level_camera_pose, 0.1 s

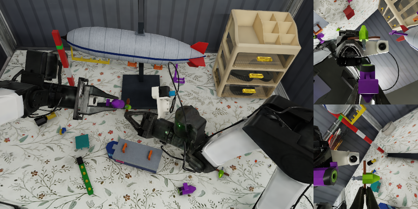R -51 548 399, -88 7 47, 34 78 53, 3. L -89 473 382, 97 22 4, 11 -62 78, 21. Camera 696, 4 78 63, 100 -5 0
R487637350412507547534578553003 L478618346597522504511438578021

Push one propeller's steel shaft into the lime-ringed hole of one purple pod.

R487636350412505548533577554000 L478619346597523504511439579011
